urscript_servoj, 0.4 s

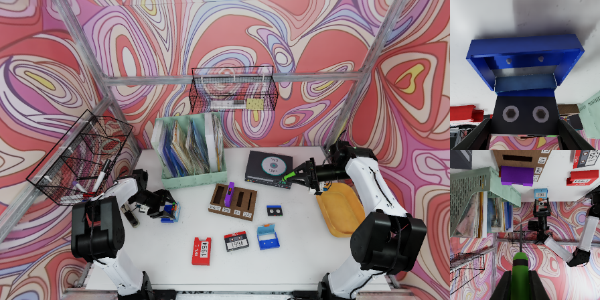R joints -10 98 91 -81 -63 92, 335 -211 268, 18 88 -43, -98 19 -2, 15. L joints 11 104 67 -56 33 -76, 320 272 66, 8 -54 -83, 100 -1 10, 65. Camera -89 3 843, 70 3 -71, 1 -100 -3
servoj([-0.1736, 1.7018, 1.5903, -1.4155, -1.1049, 1.6077]) # right
rq_move(211) # right
servoj([0.1916, 1.8079, 1.1715, -0.9734, 0.5828, -1.3332]) # left
rq_move(70) # left

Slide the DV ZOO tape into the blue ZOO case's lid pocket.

rq_move(255) # right
servoj([0.1648, 1.8818, 1.2674, -1.0771, 0.5365, -1.3719]) # left
rq_move(185) # left
